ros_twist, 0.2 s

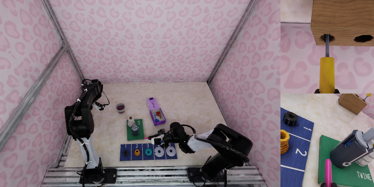R 191 2 82, 15 92 -36, 86 6 50, 6. L 386 455 147, -1 70 -71, -100 -4 -2, 16. Camera -115 61 884, 64 0 -77, -1 -100 -1

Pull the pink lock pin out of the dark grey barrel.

right_twist: {linear: {x: 0.000, y: 0.000, z: 0.000}, angular: {x: 0.00, y: 0.00, z: 0.00}}
right_gripper: {position: 0.000}
left_twist: {linear: {x: 0.008, y: 0.005, z: -0.033}, angular: {x: -0.01, y: -0.01, z: 0.00}}
left_gripper: {position: 0.000}
